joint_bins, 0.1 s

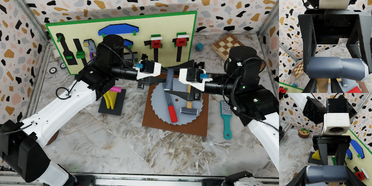R joints 17 71 67 -19 -58 -42, 274 -73 353, 22 95 -21, 92 -13 36, 64. L joints -33 98 82 -4 60 38, 303 -66 326, -8 -98 -16, -92 13 -36, 23. Camera -13 -21 860, 44 7 -90, 3 -100 -6

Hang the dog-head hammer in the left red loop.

128 128 128 128 128 128 61 129 127 127 128 128 128 134
